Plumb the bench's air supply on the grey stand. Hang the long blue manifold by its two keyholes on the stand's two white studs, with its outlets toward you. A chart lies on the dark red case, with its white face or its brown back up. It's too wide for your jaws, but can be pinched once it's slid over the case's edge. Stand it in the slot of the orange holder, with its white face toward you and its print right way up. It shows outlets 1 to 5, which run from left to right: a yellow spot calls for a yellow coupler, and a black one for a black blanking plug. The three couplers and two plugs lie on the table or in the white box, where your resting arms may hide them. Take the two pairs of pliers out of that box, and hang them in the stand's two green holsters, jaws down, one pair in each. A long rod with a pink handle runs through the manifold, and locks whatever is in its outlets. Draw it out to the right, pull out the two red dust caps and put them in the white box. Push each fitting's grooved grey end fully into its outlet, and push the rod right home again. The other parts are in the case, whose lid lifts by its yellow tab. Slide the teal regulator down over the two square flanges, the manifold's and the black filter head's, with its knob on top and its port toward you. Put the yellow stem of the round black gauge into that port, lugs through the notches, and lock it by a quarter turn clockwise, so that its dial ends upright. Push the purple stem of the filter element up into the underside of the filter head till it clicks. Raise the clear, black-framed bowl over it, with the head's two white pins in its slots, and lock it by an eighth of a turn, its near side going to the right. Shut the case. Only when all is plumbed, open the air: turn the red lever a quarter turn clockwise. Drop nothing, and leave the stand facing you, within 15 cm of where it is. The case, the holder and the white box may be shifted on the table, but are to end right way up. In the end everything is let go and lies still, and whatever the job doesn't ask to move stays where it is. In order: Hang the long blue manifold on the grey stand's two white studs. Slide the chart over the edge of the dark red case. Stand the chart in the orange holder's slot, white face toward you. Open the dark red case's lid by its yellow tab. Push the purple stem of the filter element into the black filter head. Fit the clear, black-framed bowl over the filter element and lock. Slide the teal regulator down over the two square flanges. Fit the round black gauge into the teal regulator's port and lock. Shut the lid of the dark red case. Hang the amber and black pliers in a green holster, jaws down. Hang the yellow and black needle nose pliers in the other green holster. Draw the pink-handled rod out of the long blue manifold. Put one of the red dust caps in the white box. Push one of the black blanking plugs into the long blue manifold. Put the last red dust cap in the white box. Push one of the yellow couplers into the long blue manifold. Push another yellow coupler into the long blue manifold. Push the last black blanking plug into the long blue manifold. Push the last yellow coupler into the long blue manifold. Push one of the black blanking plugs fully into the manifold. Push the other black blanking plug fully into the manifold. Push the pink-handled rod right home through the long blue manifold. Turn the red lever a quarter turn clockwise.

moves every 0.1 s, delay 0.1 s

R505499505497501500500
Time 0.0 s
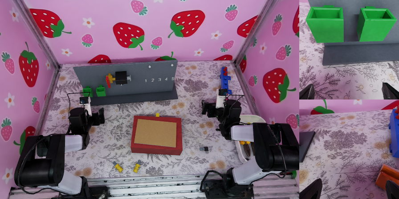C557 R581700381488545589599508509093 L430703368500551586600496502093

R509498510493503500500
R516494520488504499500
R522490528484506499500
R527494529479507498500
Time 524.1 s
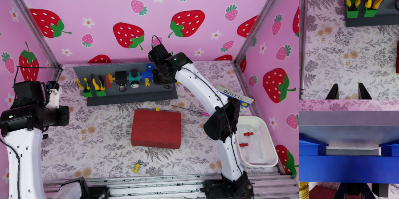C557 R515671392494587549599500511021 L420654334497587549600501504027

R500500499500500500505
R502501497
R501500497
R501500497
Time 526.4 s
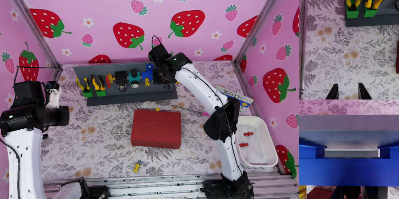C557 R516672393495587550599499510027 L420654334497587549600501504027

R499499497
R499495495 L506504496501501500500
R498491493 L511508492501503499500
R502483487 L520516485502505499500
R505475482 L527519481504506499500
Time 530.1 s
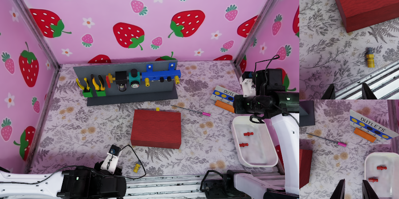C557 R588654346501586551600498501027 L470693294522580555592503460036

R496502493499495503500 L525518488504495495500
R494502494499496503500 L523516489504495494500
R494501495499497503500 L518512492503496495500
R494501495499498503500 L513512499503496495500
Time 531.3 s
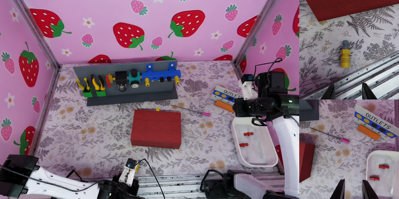C557 R587655344497587550600500505027 L484705289525579557593497464036

L496506509504500503500
L495504506504501503500
L494503505504500503500
L493503506504500504500
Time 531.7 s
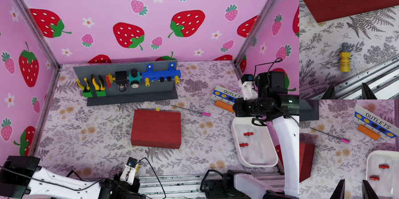C557 R587655344497587550600500505027 L485706290525578557593496464036

L493502506504500504500
L493502506504500504500
L493502505503500503500
L494501504502500503500
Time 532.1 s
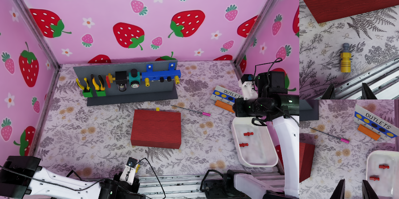C557 R587655344497587550600500505027 L484706291524577558593498463036

L496500503
L499499501
hold
hold
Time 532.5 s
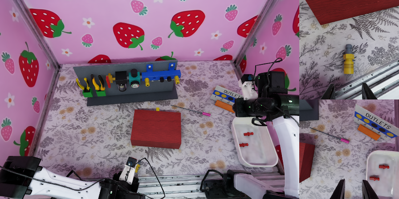C557 R587655344497587550600500505027 L483706291523577559593500464036

hold
hold
hold
hold
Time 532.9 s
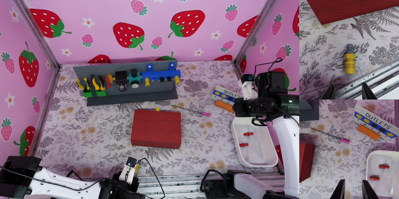C557 R587655344497587550600500505027 L483707291523577559593501464036

hold
L504506505
L506512510
L506513510
L506515508500502498500
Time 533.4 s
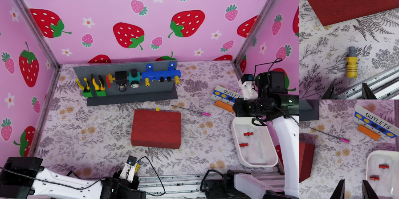C557 R587655344497587550600500505027 L483709295520577561594503466036

L508513506499503497500
L508513506499503497500
L509510504498503498500
L509510501498503498500
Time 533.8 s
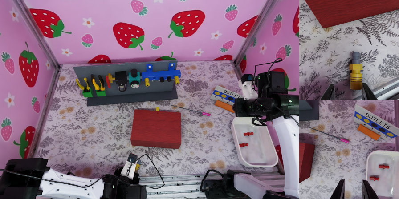C557 R587655344497587550600500505027 L484712297521576562594503465036

L508510501497503498500
L506511501497502498500
L506511502497502498500
L506511501498502498500
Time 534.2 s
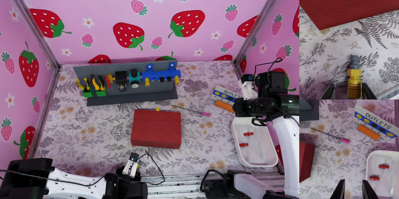C557 R587655344497587550600500505027 L485714299521576561593503464036

L506508500498502497500
L505505498497502497500
L504503497497502497500
L503503497497501498500
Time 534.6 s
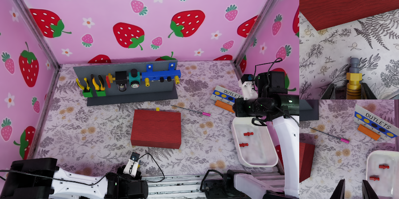C557 R587655344497587550600500505027 L485715300521576561593503464036

L503503497497501498500
L503503497498501497500
L502503497498501498500
L502502498
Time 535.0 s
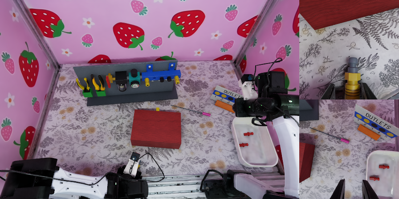C557 R587655344497587550600500505027 L485716299523577560593502463036

L501501498
hold
hold
hold
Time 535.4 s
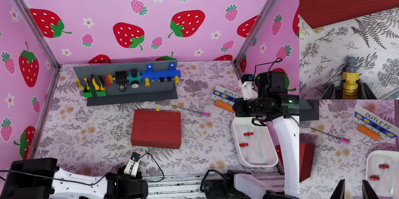C557 R587655344497587550600500505027 L486716299523577560593500463036

L499501500500500500463
L499501500500500500463
L499501499500500500482
L500501499500500500482
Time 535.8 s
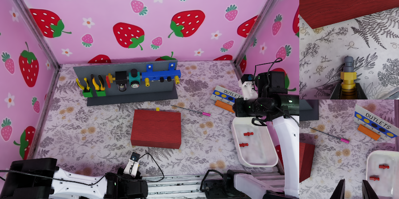C557 R587655344497587550600500505027 L486716299524577560593500463018

L500501499500500500482
L499501500
L499501500
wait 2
L499496500
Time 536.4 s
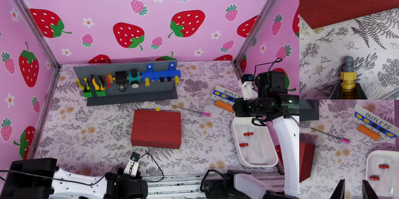C557 R587655344497587550600500505027 L486716299524576560593500463018

L499491500
L499478500
L501465501
L509451506501498499490
L513445512501497500490
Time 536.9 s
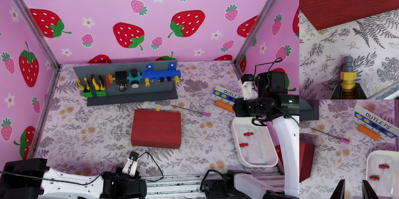C557 R587655344497587550600500505027 L486709299525577559593499462018

L520447523501493502490
L524451534501490503490
L530455542501489504490
L532458546501490503490
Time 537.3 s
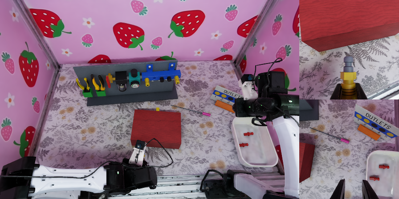C557 R587655344497587550600500505027 L494695306521577561596498471018

L527464544501491502490
L521469541501493502490
L517473538501494502490
L511480527501496502490
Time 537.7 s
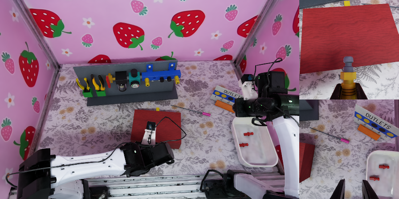C557 R587655344497587550600500505027 L503686320513577562598498482018

L511480529502496501490
L510480533502495501490
L513476542502493501490
L511479533502495500490
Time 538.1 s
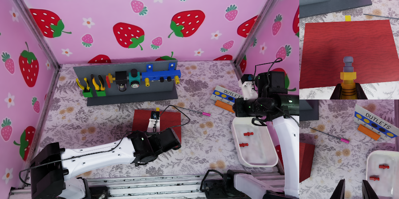C557 R587655344497587550600500505027 L507681331507577563599500489018

L508481532502495500490
L505482534502495501490
L507480544502494501490
L505483535502495501490
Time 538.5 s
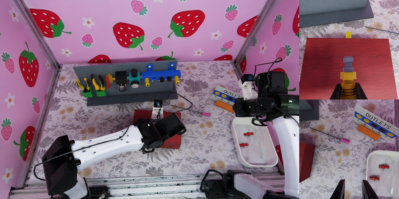C557 R587655344497587550600500505027 L510677341503577564600499495018

L502485535502495501490
L500486536502495501490
L500483546502494500490
L499486536502495501490
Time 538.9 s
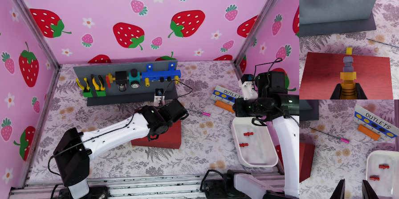C557 R587655344497587550600500505027 L510675351500577564600500501018

L498487535502496501490
L497488536502496501490
L498487542502495501490
L496488536502495501490
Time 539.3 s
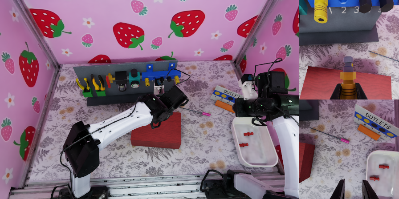C557 R587655344497587550600500505027 L510673364496577564600499507018

L496490530501497501490
L496492524
L497491525
L497492522502499501490
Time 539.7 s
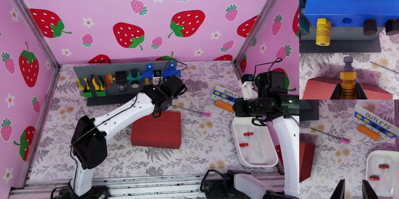C557 R587655344497587550600500505027 L509672371494577564599500510018

L498493519
L499493517
L499492516
L498492517
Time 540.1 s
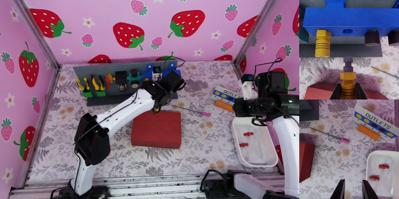C557 R587655344497587550600500505027 L509672375493577564599500510018

L498492516
L498492515
L499493515
L499493512
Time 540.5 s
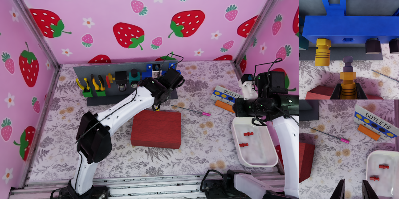C557 R587655344497587550600500505027 L508672378493577564599500510018

L499493510
L499493508
L499493508
L499493508
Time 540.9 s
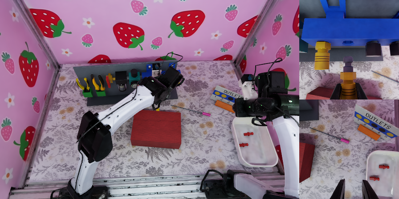C557 R587655344497587550600500505027 L508672379493577564599500510018

L499494507
L499496504
L499498502
hold
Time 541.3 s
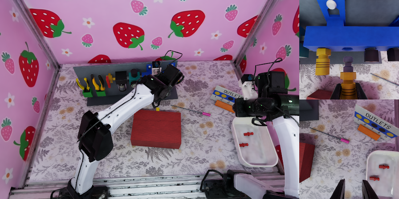C557 R587655344497587550600500505027 L508670380494576565599500510018

hold
L499501503
L498501506500500502490
L498502508500500503490
L497501506
L497500502
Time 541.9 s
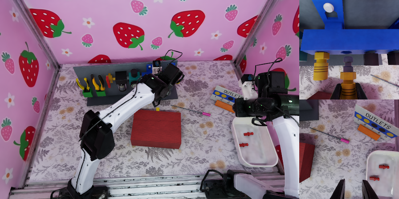C557 R587655344497587550600500505027 L508671382493576564600501510018

L498499500
L498498500
L499498501
L499498501
L499498500
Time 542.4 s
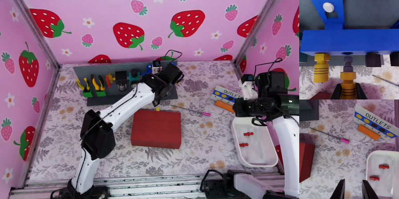C557 R587655344497587550600500505027 L508671382492576564600502510018

hold
hold
hold
hold
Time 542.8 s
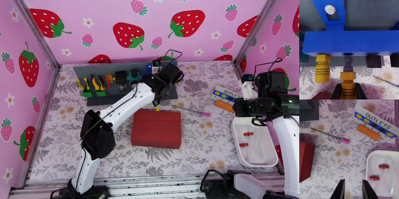C557 R587655344497587550600500505027 L508671382491576565599503510018

L500500502
L500499504
L499499507499500499490
L499500508
L499502506
L499503505
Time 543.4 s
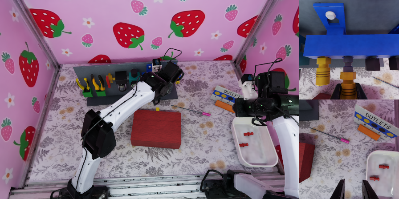C557 R587655344497587550600500505027 L508670383491576565599503510018

L499503505
L499503505
L500503505
L499503505
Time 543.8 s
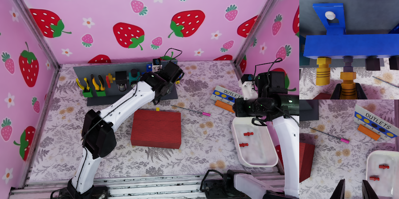C557 R587655344497587550600500505027 L507670383491576564599503510018

L500502504
L501499502
hold
hold
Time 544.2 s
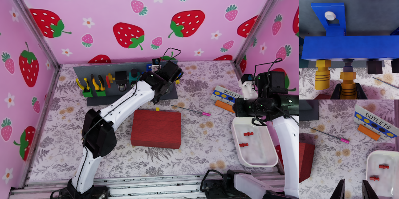C557 R587655344497587550600500505027 L507671385492576564599502510018

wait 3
L500500500
L500500501
L500500503
L500500505
L499500507
